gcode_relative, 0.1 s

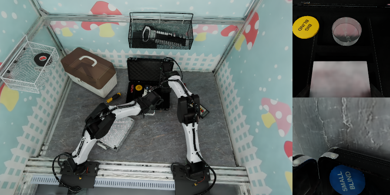R 544 -167 44, 36 2 -93, -93 -6 -36, 57. L 432 -48 43, 70 -2 -71, -2 -100 1, 70. Camera -108 -49 945, 53 1 -85, 4 -100 2

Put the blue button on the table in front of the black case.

T1 G91 G1 X-0.2 Y-0.5 Z-0.3 A-0.1 B0.1 C-0.1 S56.5
T2 G91 G1 X0.0 Y0.0 Z0.0 A0.0 B0.0 C0.0 S64.6
